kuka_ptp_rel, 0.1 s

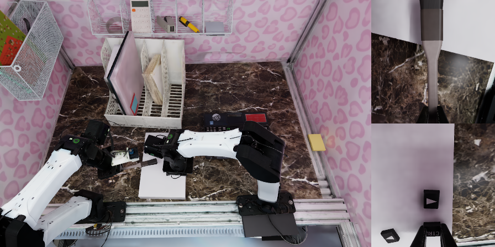R joints 67 107 73 -57 0 74, 127 2 53, -1 -1 -100, -12 -99 1, 16. L joints -17 56 38 -64 14 61, 137 217 91, 4 -28 -96, -98 -19 1, 10. Camera -137 -27 875, 50 0 -87, -4 -100 -2

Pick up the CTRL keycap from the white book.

R: PTP_REL {A1 -0.20, A2 -0.50, A3 -0.02, A4 -0.01, A5 -0.09, A6 -0.20}
R: GRIP(9.4)
L: GRIP(0.0)
